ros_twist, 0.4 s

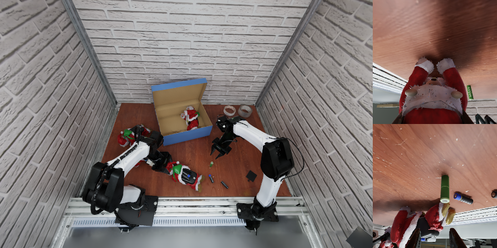R 255 -84 105, -33 35 -88, -61 -79 -8, 33. L 163 161 91, -13 -56 -82, 97 -24 1, 48. Camera -135 83 886, 61 1 -79, 7 -100 4

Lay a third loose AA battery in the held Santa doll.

right_twist: {linear: {x: -0.004, y: 0.003, z: -0.026}, angular: {x: 0.00, y: 0.02, z: -0.02}}
right_gripper: {position: 0.034}
left_twist: {linear: {x: 0.000, y: 0.000, z: 0.000}, angular: {x: 0.00, y: 0.00, z: 0.00}}
left_gripper: {position: 0.043}
